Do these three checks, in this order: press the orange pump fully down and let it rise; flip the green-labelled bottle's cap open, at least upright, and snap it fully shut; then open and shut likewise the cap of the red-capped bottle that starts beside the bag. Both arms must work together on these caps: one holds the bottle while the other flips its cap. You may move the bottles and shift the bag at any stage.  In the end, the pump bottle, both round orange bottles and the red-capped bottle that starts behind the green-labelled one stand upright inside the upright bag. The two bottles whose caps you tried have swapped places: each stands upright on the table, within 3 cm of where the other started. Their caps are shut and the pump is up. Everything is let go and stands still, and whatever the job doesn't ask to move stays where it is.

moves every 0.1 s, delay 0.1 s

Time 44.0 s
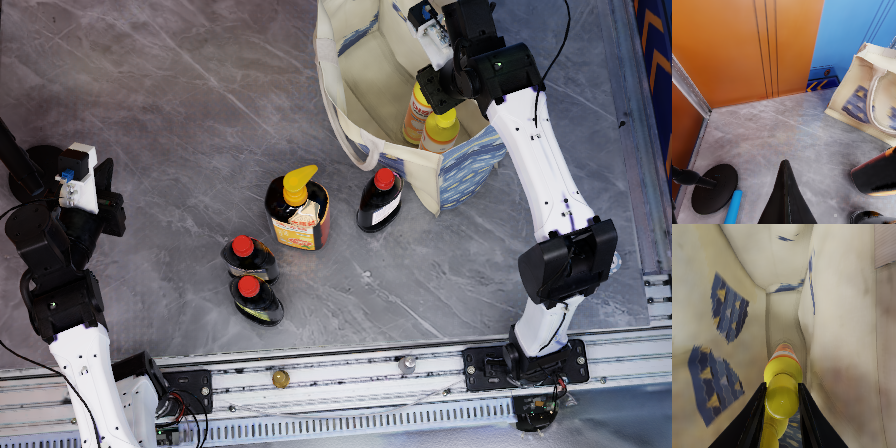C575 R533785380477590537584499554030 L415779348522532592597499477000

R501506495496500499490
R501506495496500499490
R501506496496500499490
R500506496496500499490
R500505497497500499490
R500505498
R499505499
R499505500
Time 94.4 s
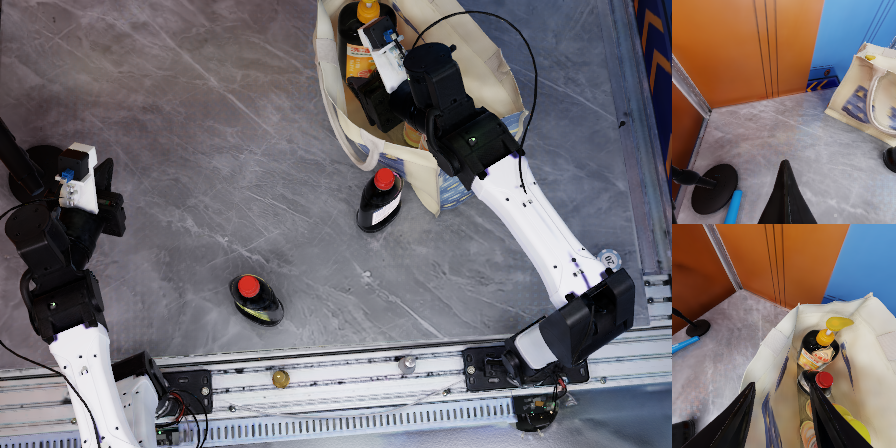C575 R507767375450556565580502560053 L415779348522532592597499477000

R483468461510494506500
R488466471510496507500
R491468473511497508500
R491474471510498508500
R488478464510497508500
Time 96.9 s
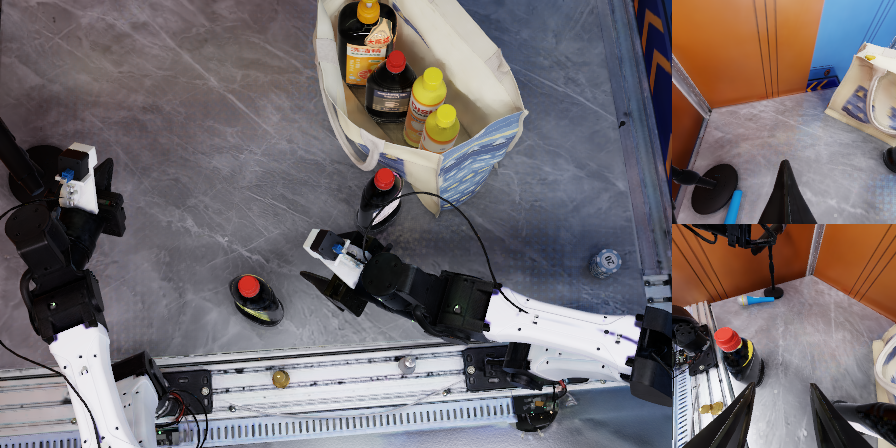C575 R487793312424549544548496588053 L415779348522532592597499477000

R489484483505498516500
R488483486505499517500
R486480488504500518500
R486488484504499517500
R486489485503499515500
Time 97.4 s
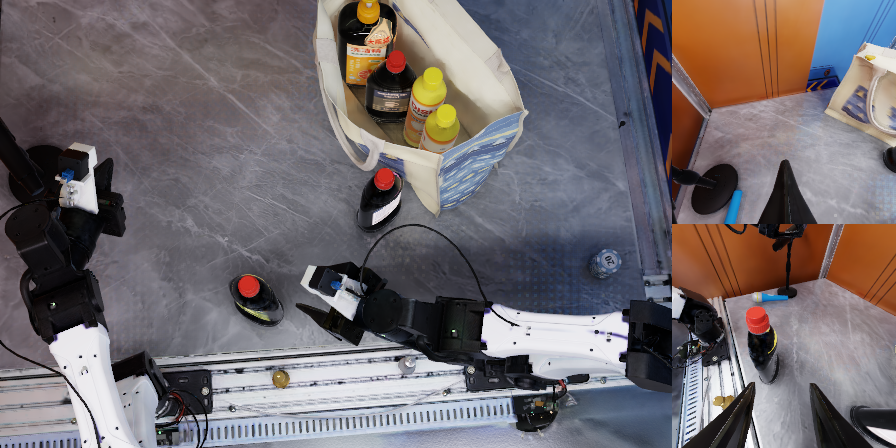C575 R484801302420546538541496591053 L415779348522532592597499477000

R488483491503500515500
R486479497502501516500
R486478500502502516500
R486480501501502515500
R488479500501502514500
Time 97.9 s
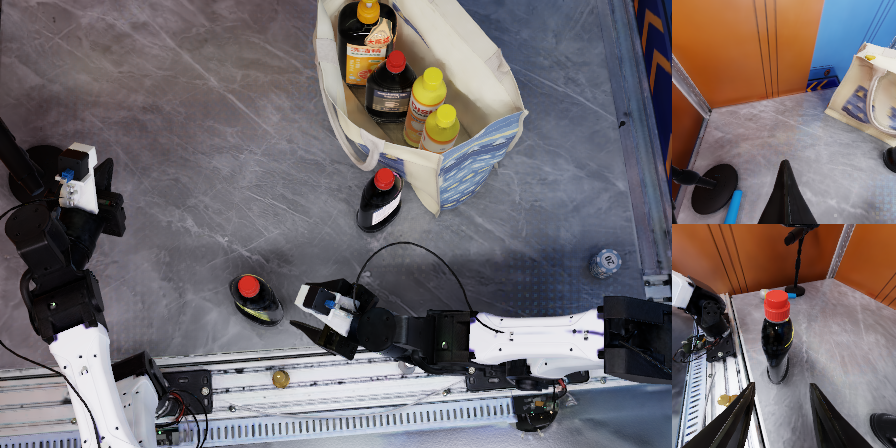C575 R481805299418544537539495592053 L415779348522532592597499477000

R488478501501501514500
R488478500501501514500
R488480500501501513500
R490479500501501513500
R492476500501501513500
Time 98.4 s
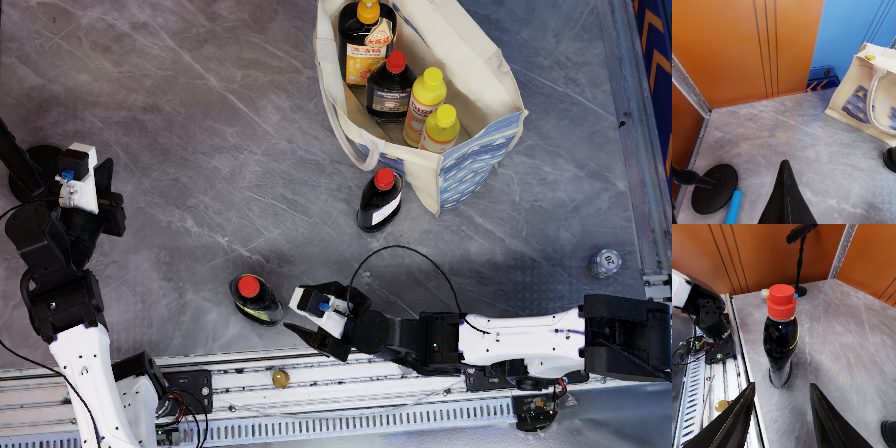C575 R479808299418543537539496592053 L415779348522532592597499477000

R494474501501501513500
R494474501501501512500
R494475501501501512500
R495475501501501511500
R495477501501501511500
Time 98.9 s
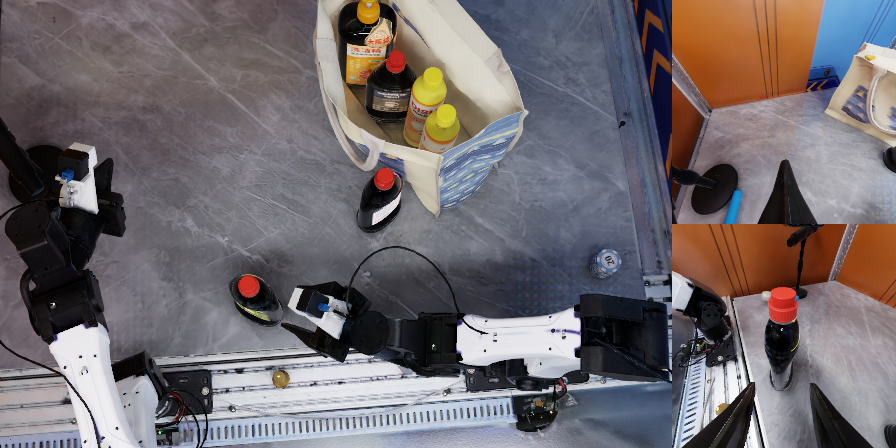C575 R478806299416540537539497592053 L415779348522532592597499477000

R496480500501501509500
R497484500501501507500
R498490500501501504500
R500495501
hold
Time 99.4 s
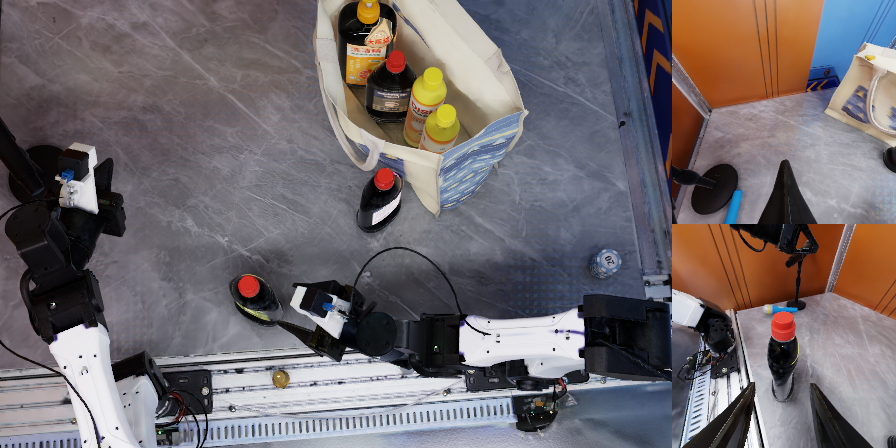C575 R477801299414533538540498592053 L415779348522532592597499477000

hold
hold
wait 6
R499501499500503499500
R498501498500506499500
R496501496499511500500
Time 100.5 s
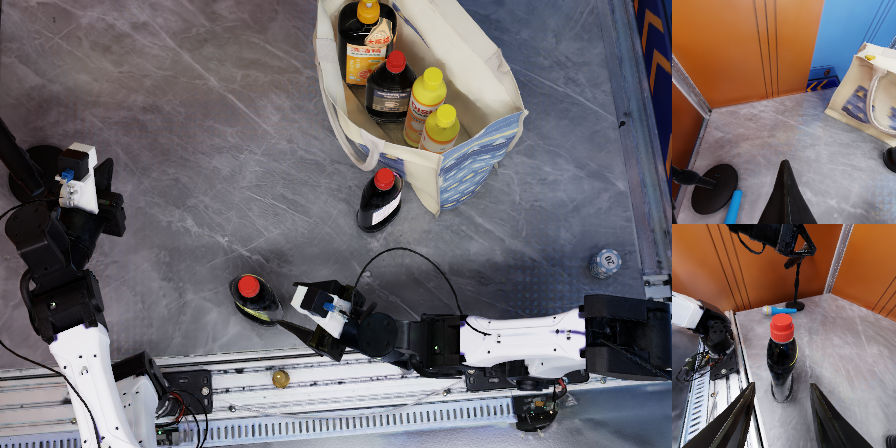C575 R477801298414533540542498591053 L415779348522532592597499477000

R494500497499515500500
R494499501499514500500
R496498504500514500500
R498499505500514501500
R498500503500511500500
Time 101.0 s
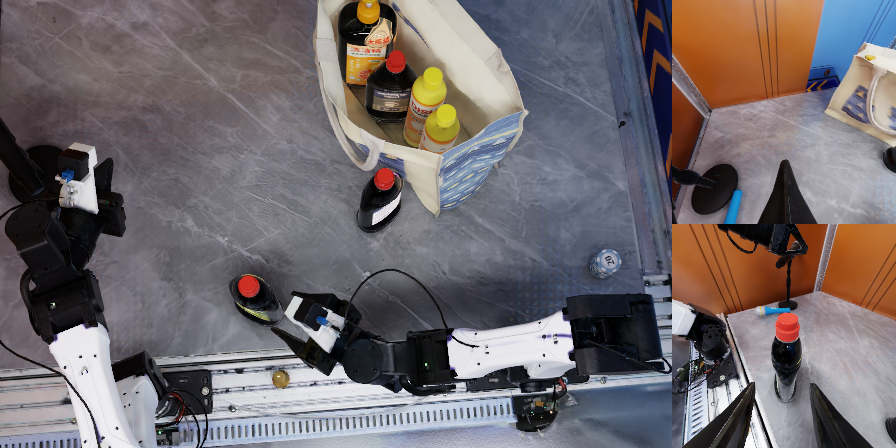C575 R476801296420533551553498585053 L415779348522532592597499477000

R498500503500507500500
R499499505500505500500
R498499504500503500500
R498500502
R497500502
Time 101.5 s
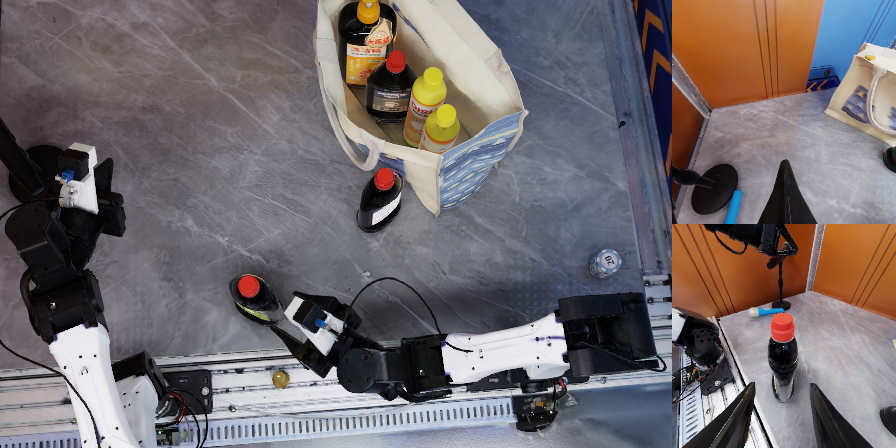C575 R476801297423532555557499582053 L415779348522532592597499477000

R497500501
R498500501
hold
hold
hold
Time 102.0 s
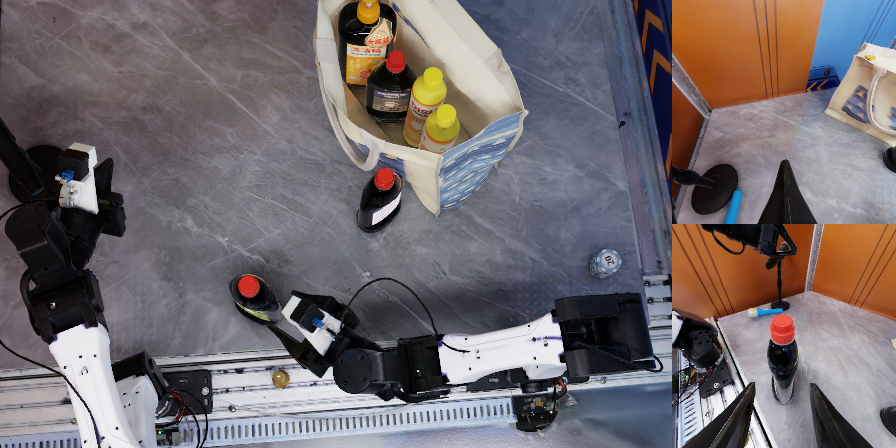C575 R475801297423533555558498581053 L415779348522532592597499477000

R499500499500503500500
R498500498500506500500
R496500496500511500500
R497501494500514500500
R499501497500513500500
R502502500500513499500
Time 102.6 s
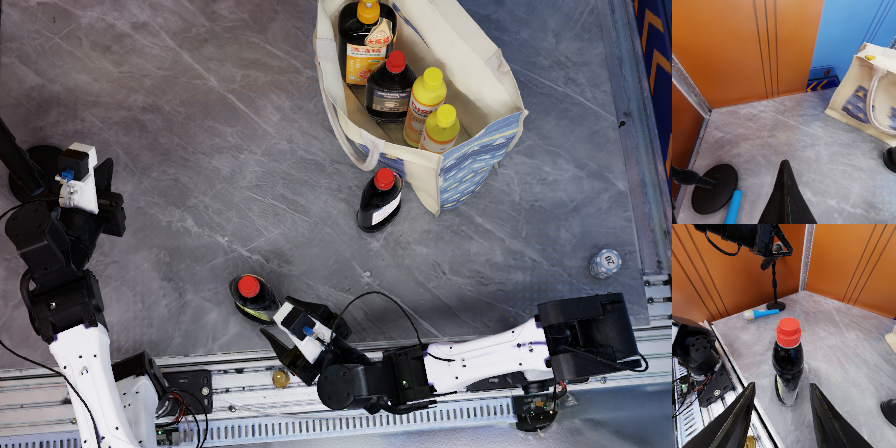C575 R472801294429533563566499575053 L415779348522532592597499477000

R504503503501513499500
R504503501501509499500
R505504501501506499500
R506503502501503499500
R504502501
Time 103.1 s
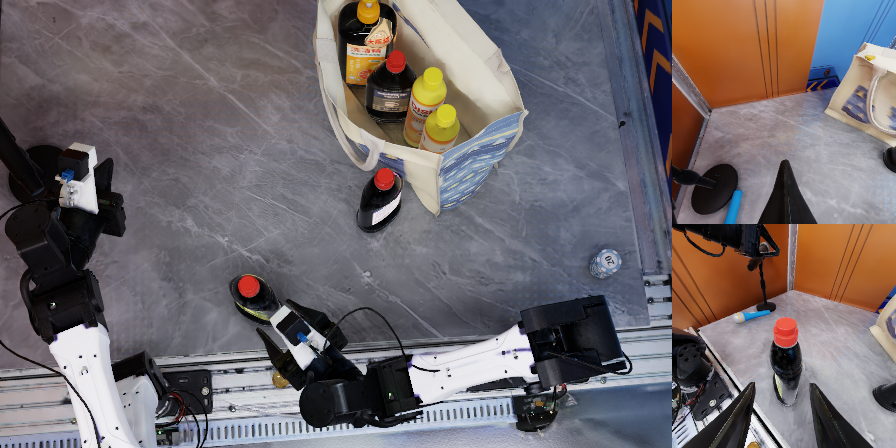C575 R472801295436532570574499568053 L415779348522532592597499477000

R503502500
R502502500
R502502500
R502502500
R501502499
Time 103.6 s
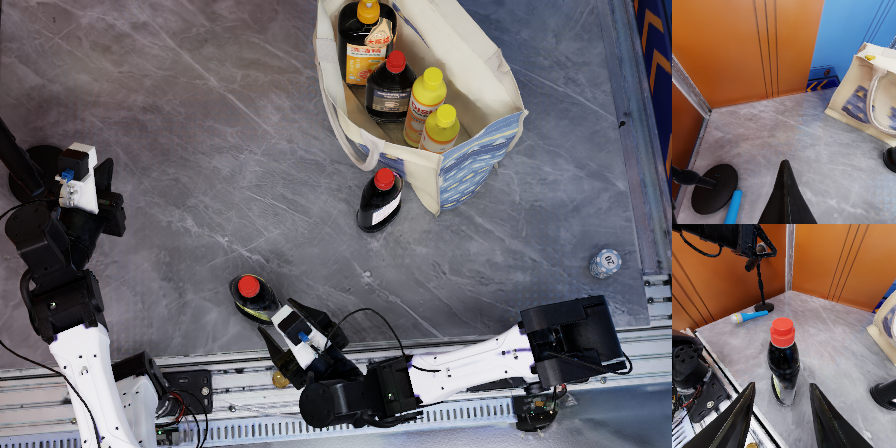C575 R473801295437532570574498567053 L415779348522532592597499477000

R501502500
R501502500
R501502500
R501502500
R501502501
R501502500
R501502500
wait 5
R502500502500496500500
R503499503499492500500
R503497504499487501500
R500489504498484504500
R498486503498481505500
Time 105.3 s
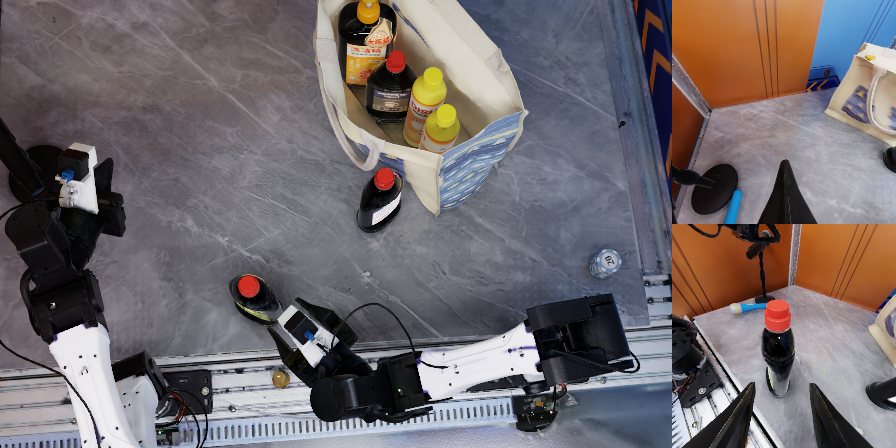C575 R477805297433535566569494572053 L415779348522532592597499477000

R494486499498484505500
R493487496499484505500
R493487495499483505500
R495489497499487505500
R494486497499491505500
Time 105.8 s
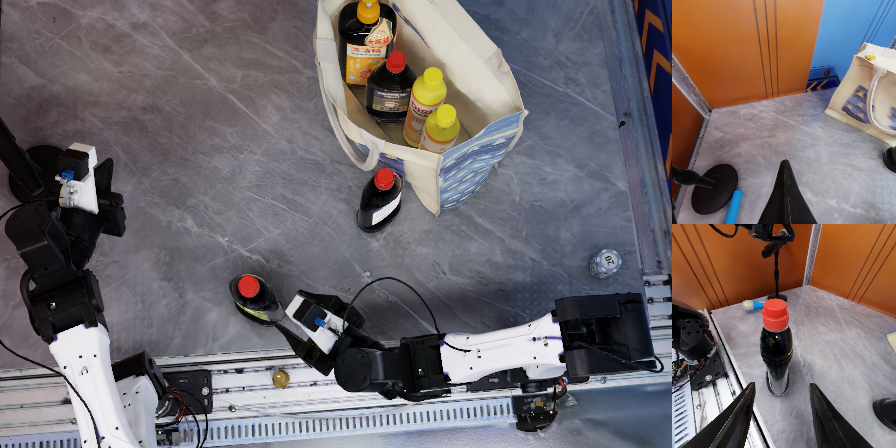C575 R478805299425536555557495582053 L415779348522532592597499477000

R492485494499493506500
R493486496500495505500
R494486497500496506500
R495486498500497506500
R496488499499498505500
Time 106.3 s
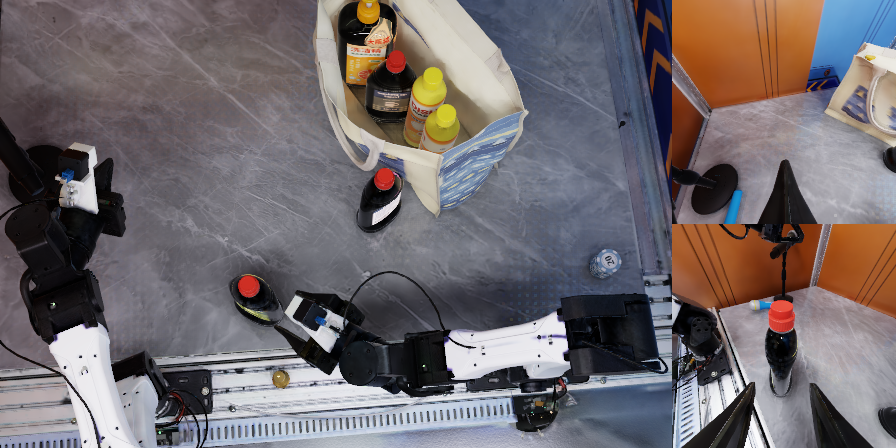C575 R477803297421535551553497585053 L415779348522532592597499477000

R498492500499499503500
R499496500
hold
hold
hold
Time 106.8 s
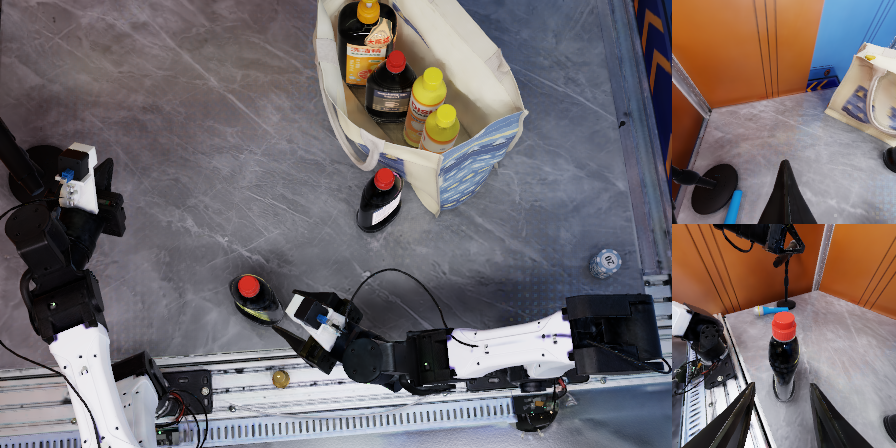C575 R476802297420533549552499585053 L415779348522532592597499477000

R498499499500505500500
R497499498500509500500
R495499498500515500500
R494502497500518499500
R497505500500519498500
R501506502500520498500
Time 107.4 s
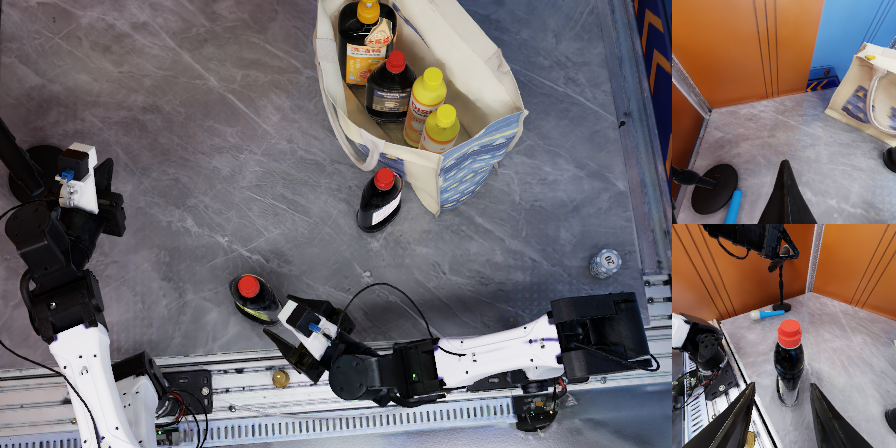C575 R473800295425532558561500579053 L415779348522532592597499477000

R503506503501520498500
R504506503501515498500
R505507504502510497500
R507507505502507497500
R505506503502505497500
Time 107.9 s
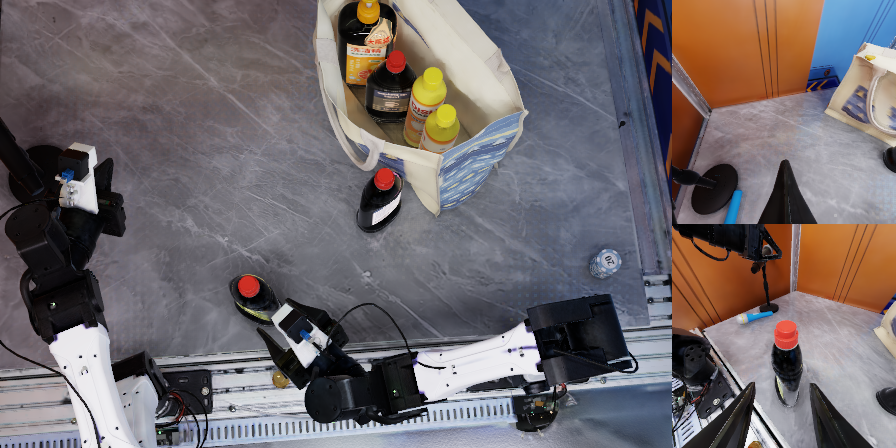C575 R473800295434532568572500570053 L415779348522532592597499477000

R503506502501504497500
R502506501501503497500
R501505500501502498500
R501503499
hold
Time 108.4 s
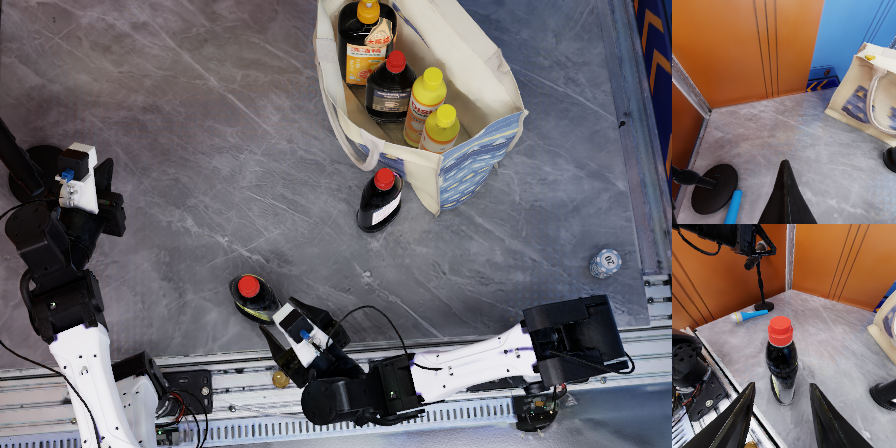C575 R473801295437533570574498567053 L415779348522532592597499477000

hold
hold
hold
hold
R500499501500496500513
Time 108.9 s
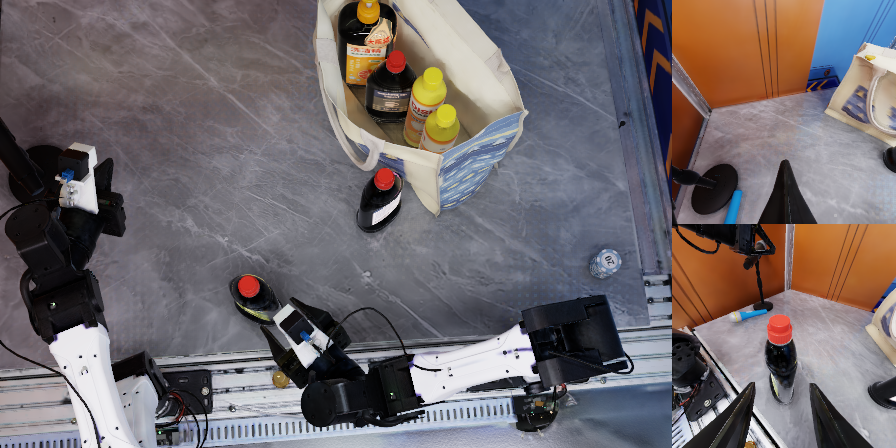C575 R474801295437533571574498567053 L415779348522532592597499477000

R501499503500492500513
R503499505499485500507
R505498507499479500500
R505495507499476501500
R501494502499472502500
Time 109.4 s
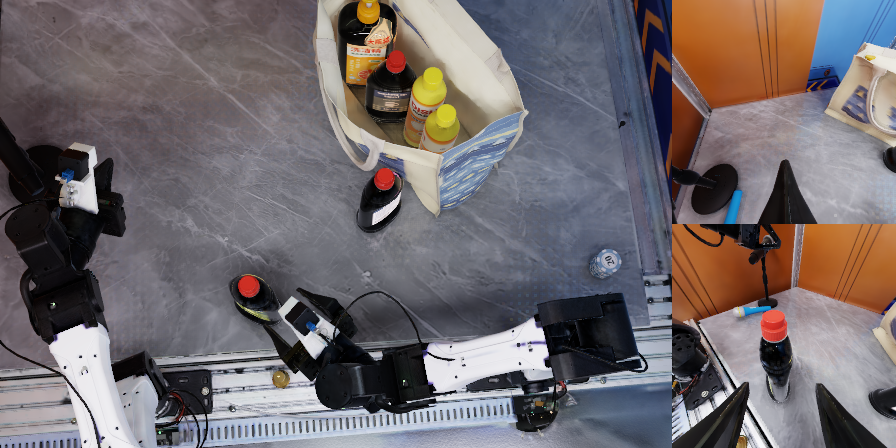C575 R476802299430535562565497576065 L415779348522532592597499477000

R500496498500471502500
R500498495501470503500
R487503495501476503500
R476506496501482503500
R474505495501488503500
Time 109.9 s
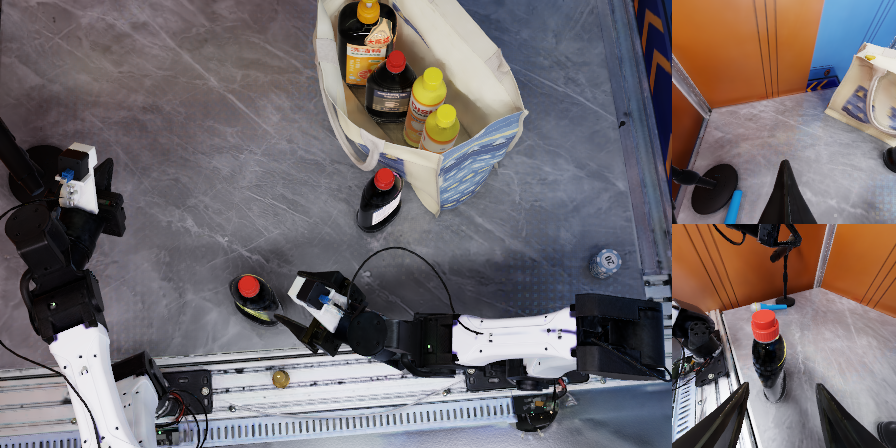C575 R476805303418537543546498589065 L415779348522532592597499477000

R474501499501491504500
R476490502501494507500
R477487504501495508500
R480490503501496507500
R484491503501496506500
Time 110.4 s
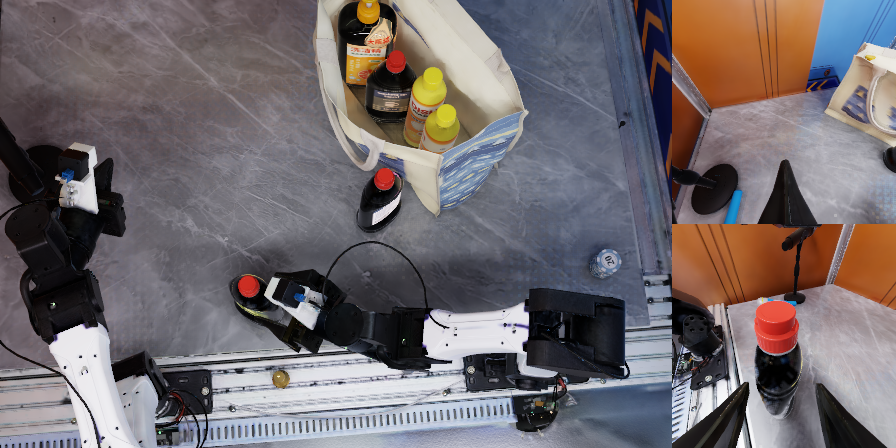C575 R468809304416538539542498591065 L415779348522532592597499477000

R486492503501497505500
R488491503501497505500
R490490501501497505500
R490491502501497505500
R490492502501497504500
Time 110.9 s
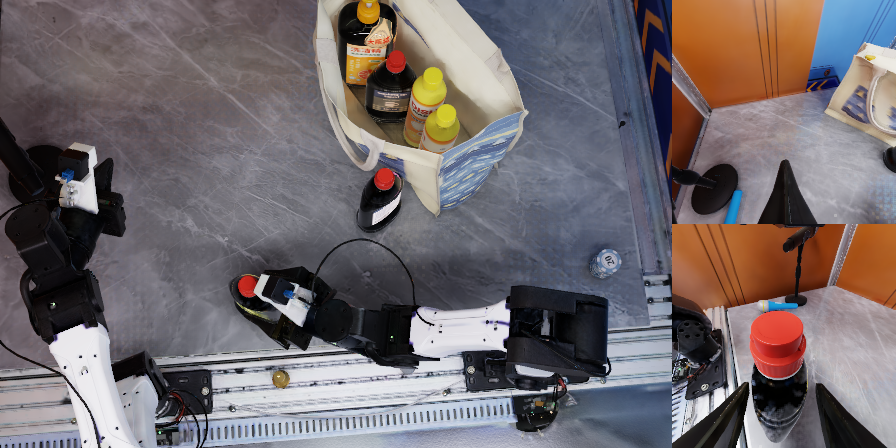C575 R465809305416537539542499591065 L415779348522532592597499477000

R490492503501497504500
R493491501501497504500
R495491500501497504500
R496492500501497504500
R496491500502497504500
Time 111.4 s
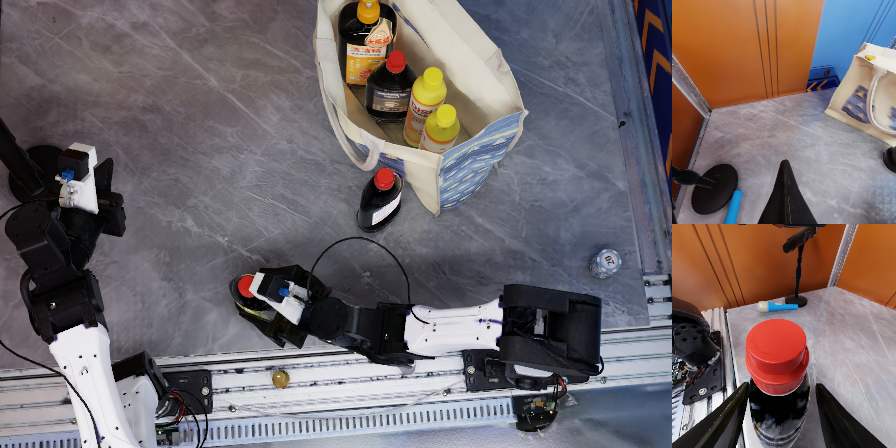C575 R463809305415536539541499591065 L415779348522532592597499477000

R496492500501497504500
R497493500501498503500
R498496500
R499498499
hold
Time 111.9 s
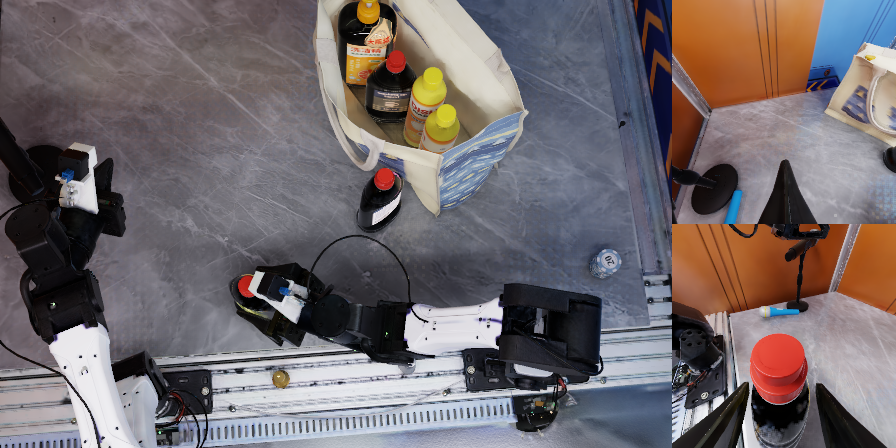C575 R462807305414533538540499592065 L415779348522532592597499477000

hold
hold
hold
R501501500500500500460
R501501500500500500460
R501501500500500500460
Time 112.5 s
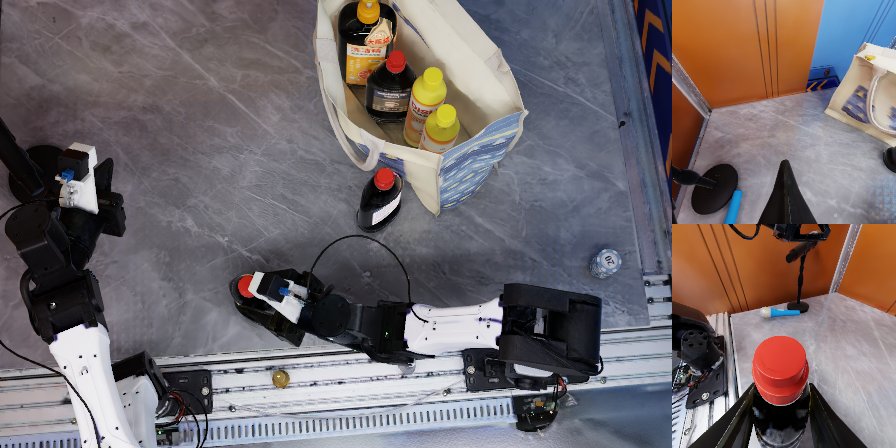C575 R462807305413533538540499592041 L415779348522532592597499477000

R501501500500500500460
R501501500500500500461
R501501500500500500461
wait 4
R497486501502500505490 L509497495501504499540
R493471502503500511490 L518495491502508498540
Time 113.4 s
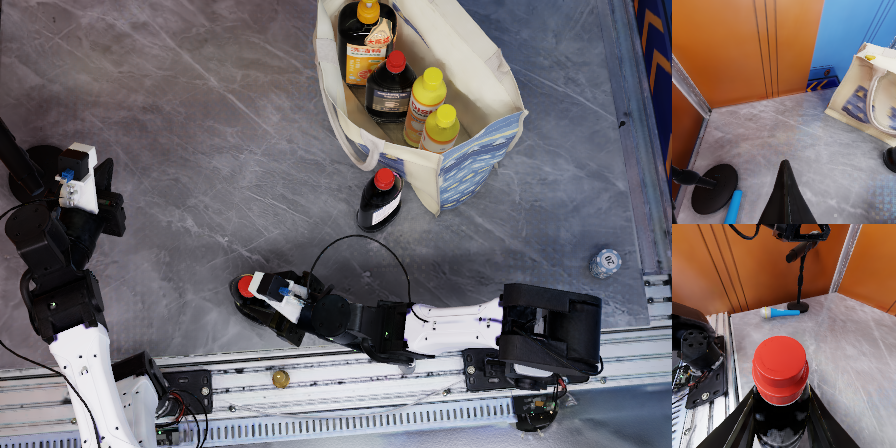C575 R462807305413533538540499592040 L415779348522532592597499477014

R492468503504500512490 L520495490502509498528
R501457499503496511490 L529495485502513497500
R510446495502493510490 L536497481501516496500
R518438493502491510490 L541497478501518495500
R525434488502487510490 L542498476500519495500
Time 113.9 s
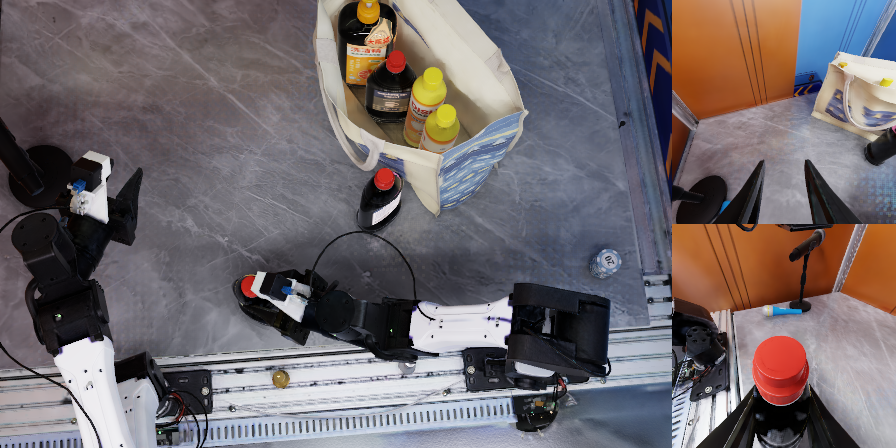C575 R466804305412535533535499594041 L425774343536526590593500463042

R528438484502484510490 L540499476499519495500
R533447481501482508490 L540500476499519494500
R522460483501486506490 L528502483498514495500
R522463481501485506490 L527501482498514495500
R524461479501483506490 L528500481498514495500
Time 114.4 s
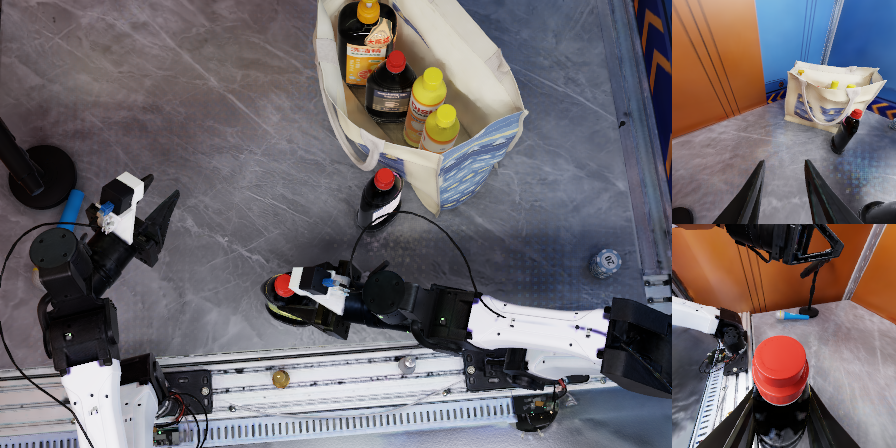C575 R477794301408535519521500598041 L437770335554520582584500445042

R533455478501481507490 L534498477498517495500
R524454482502485509490 L526500481498513496500
R525455478503483508490 L524500481498513496500
R527459475502482506490 L525499480498514495500
R534455474502480505490 L530497476499517495500
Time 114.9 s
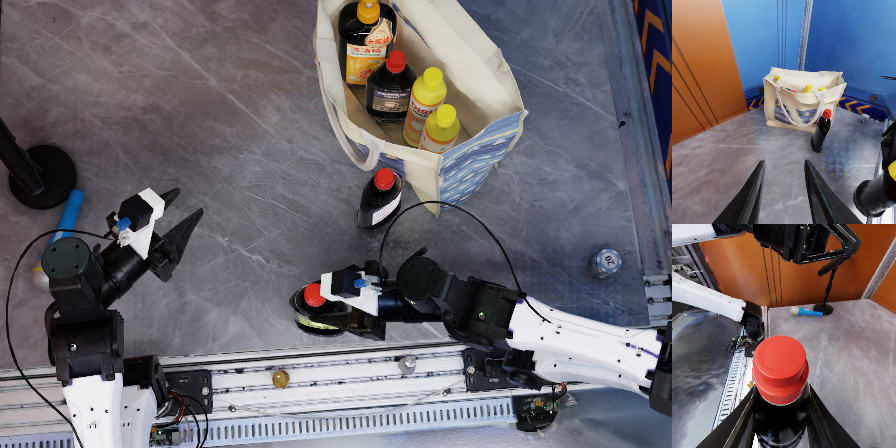C575 R490790296408539504505504600041 L448767328568517571572499431042

R525451478503484508490 L523499481498513496500
R521448477504484510490 L525497479499514496500
R520451476504484510490 L528495476499516496500
R519456478504485509490 L528494475500517496500
R513459483504488510490 L529492474501518495500
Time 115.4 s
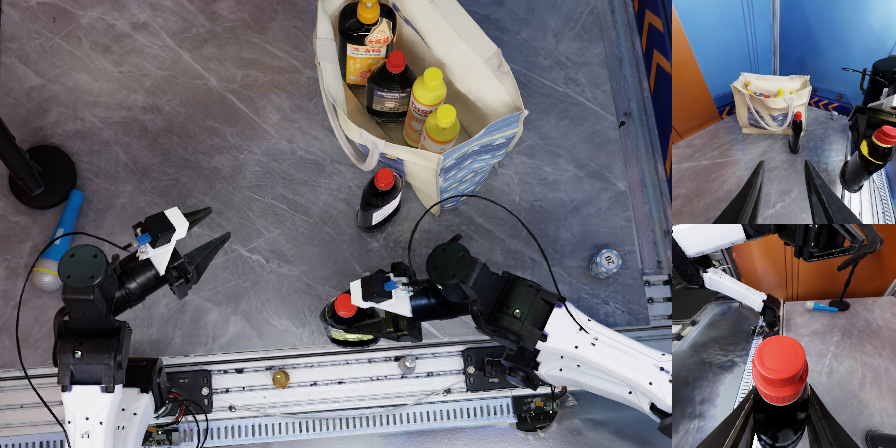C575 R500784292409541491492506600041 L460765318583513554555496416042

R506462485505490510490 L530490472502518495500
R502465487504492510490 L527491474502517496500
R501465490505494511490 L526490474502517496500
R500463491505495511490 L526490474502518496500
R499462492505495512490 L523491477501516496500
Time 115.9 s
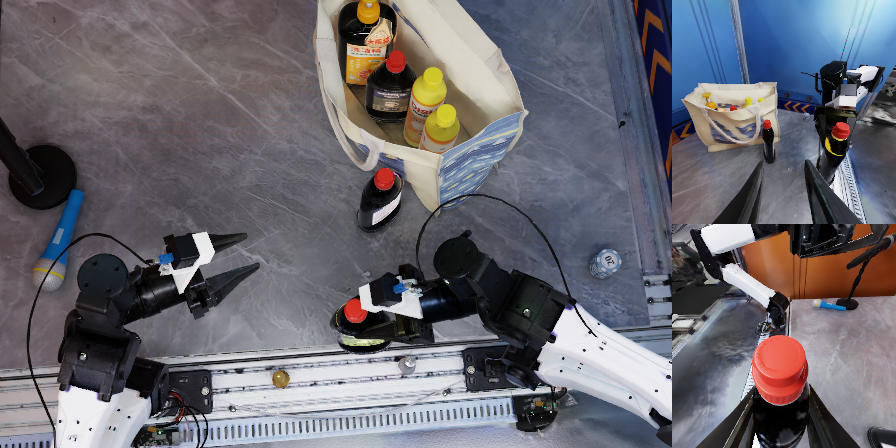C575 R502784290410541487489506599041 L470761308594508534534497406042

R499465493504495511490 L524490475501517496500
R499477495503497508490 L525489474501518496500
R498489498502498504490 L522491478501515496500
R498497501 L522491480502514496500
R498499502 L522491482502512496500
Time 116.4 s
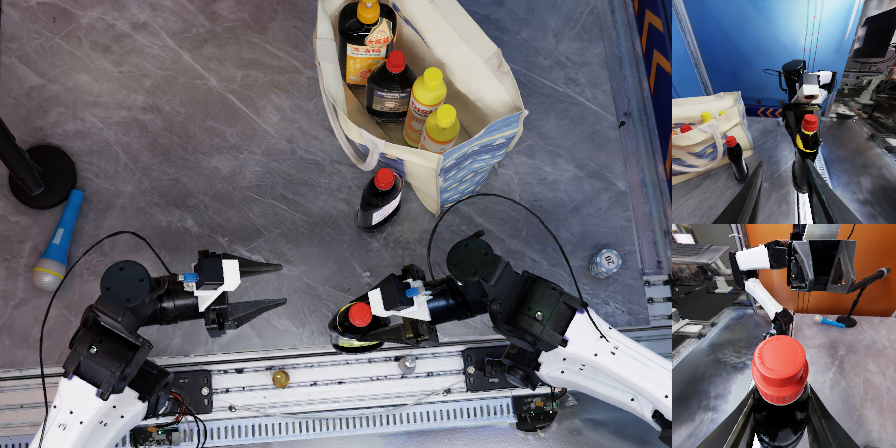C575 R502775288407533484484502599040 L479758297599504511511498401042

R498499502 L523492483501512497500
R498500502 L520494487501509497500
R499500502 L512494495501504497500
L511494499502501497500
L511496501
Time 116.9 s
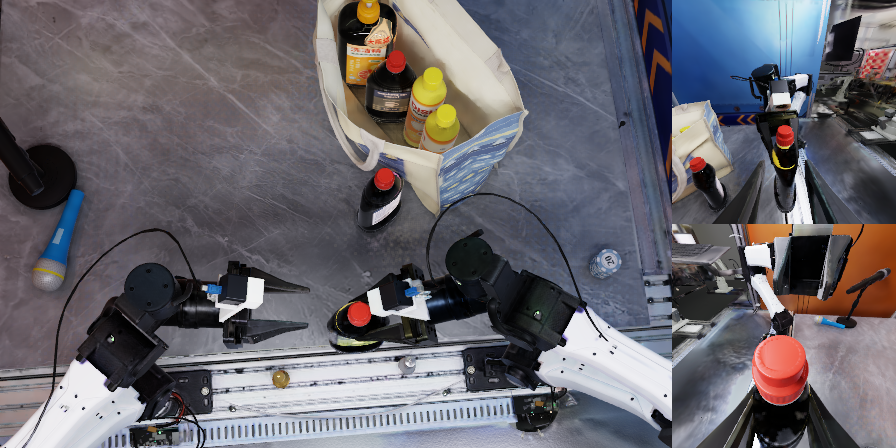C575 R501775288407533484484501599040 L486756291600501496496500400042

L512499501500500499500
L511501502
L510500503
L509500502500498499500
L509500503500498499500
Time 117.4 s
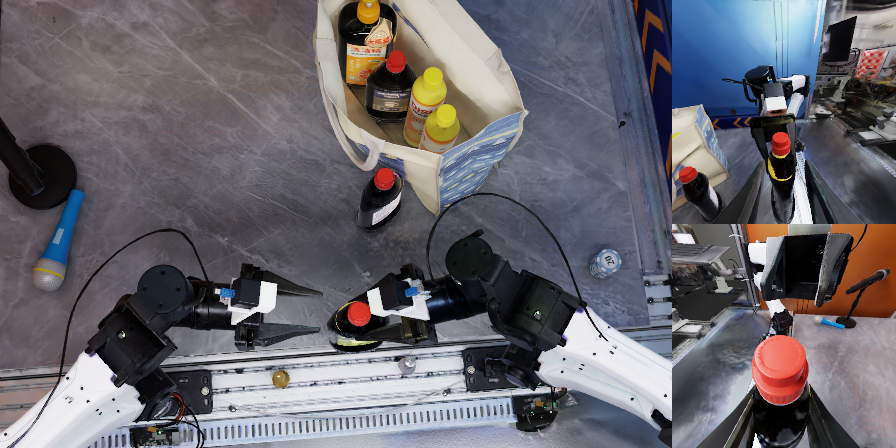C575 R501775288407533485484501599040 L490757289600501493493500400042

L508500504
L506500504
L503500504
L501499503
L501499503
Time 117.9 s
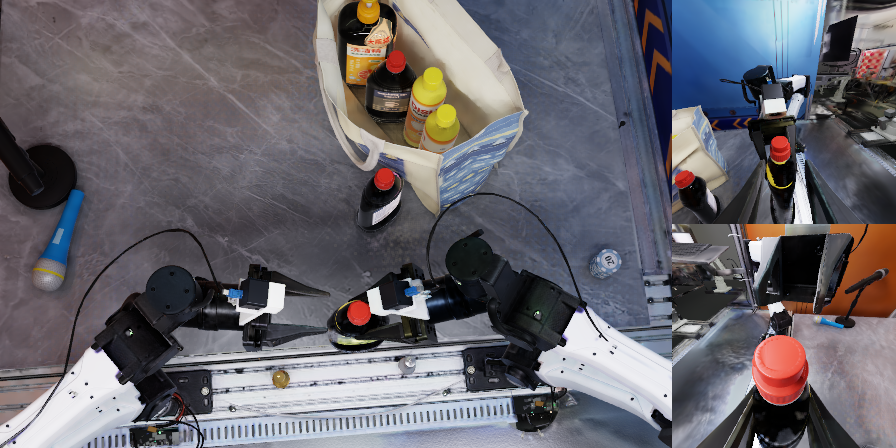C575 R501775289407533485484501599040 L492757289600501494494500400042

L501500503
L501500503
L501500502
hold
hold
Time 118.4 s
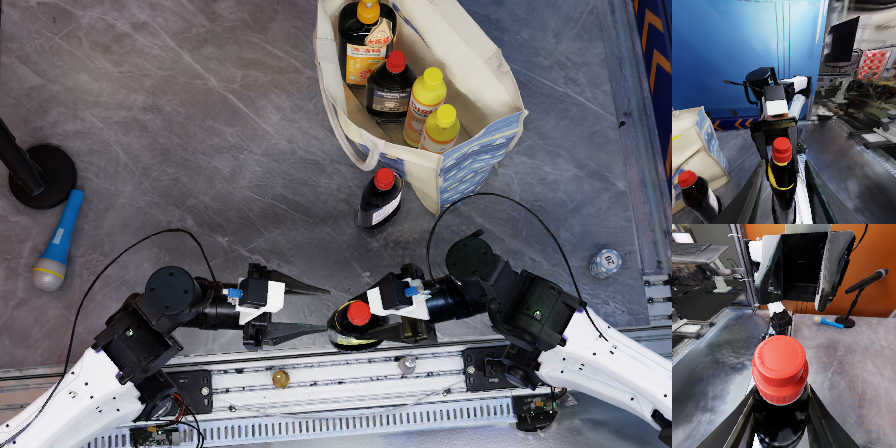C575 R501775289407533485484501599040 L492756290600500495495500400042

L500502501
L500502500
L500502500
L500502500
hold
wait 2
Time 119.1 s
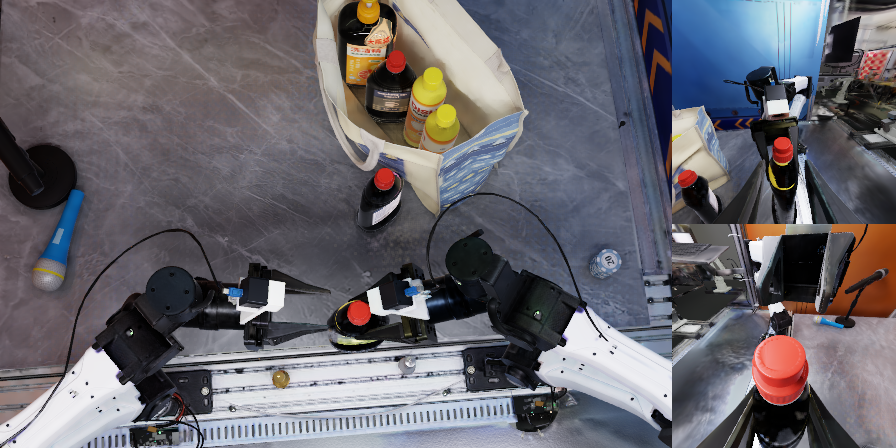C575 R501775289407533485484501599040 L492757290600500495495500400042

hold
L509504500
L516506500
L520508501
L515504504
L511498504502498498500
L509494502502498497500
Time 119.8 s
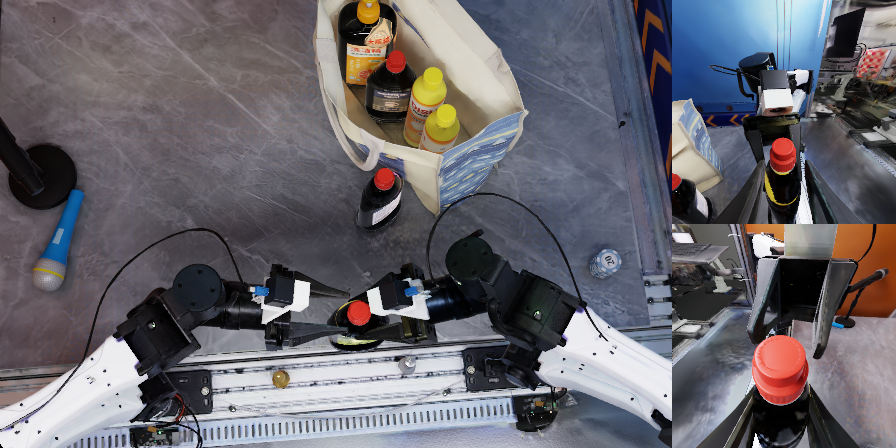C575 R501775289407533485484501599040 L499762290600504494494497400042

L509492501502499497500
L510494501502499498500
L509493502502499498500
L506491501502499497500
L505489501502499497500
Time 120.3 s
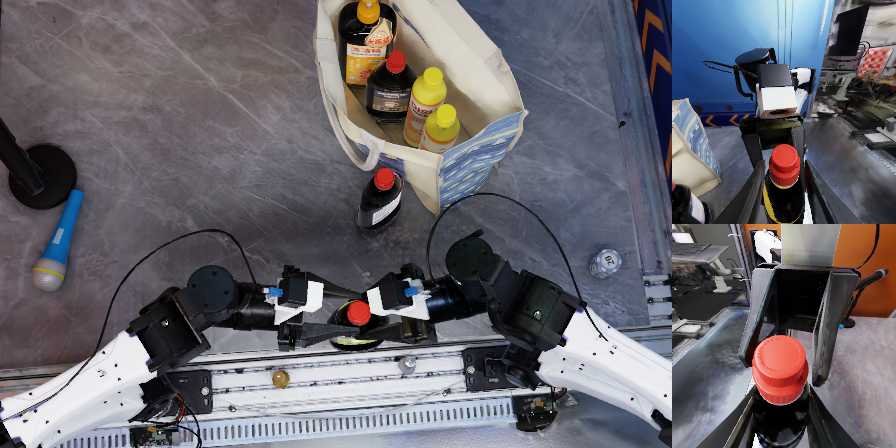C575 R501775289407533485484501599040 L503763290600504494494497400042

L506487500503499497500
L505488500502500497500
L503487501502500497500
L501485501503499496500
L500485501503499496500
